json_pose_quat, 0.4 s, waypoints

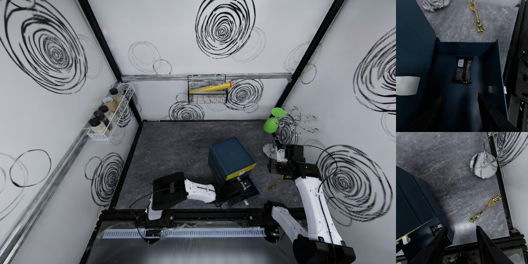R 206 -341 201, 48 -8 -87, -18 -98 0, 51. L 125 -157 62, 33 -61 -72, -91 -41 -7, 56. Camera -129 73 893, 65 -1 -76, -1 -100 0
{"right": {"position": [0.206, -0.341, 0.201], "rotation": [0.022, 0.964, -0.085, 0.251], "gripper": 0.051}, "left": {"position": [0.125, -0.157, 0.062], "rotation": [0.177, 0.772, -0.511, 0.333], "gripper": 0.056}}

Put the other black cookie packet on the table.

{"right": {"position": [0.207, -0.341, 0.201], "gripper": 0.052}, "left": {"position": [0.147, -0.207, 0.017], "rotation": [0.187, 0.767, -0.512, 0.337], "gripper": 0.058}}
